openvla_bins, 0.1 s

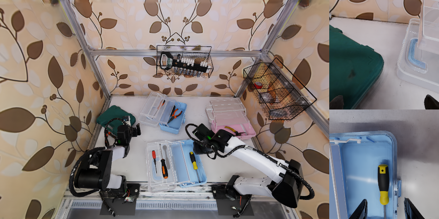R 194 229 781, -14 42 90, 99 -3 16, 42. L -225 110 929, 2 -44 90, 100 -8 -6, 93. Camera 882, 0 -64 -77

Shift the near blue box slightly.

130 128 129 128 127 128 116 128 128 128 128 128 128 255
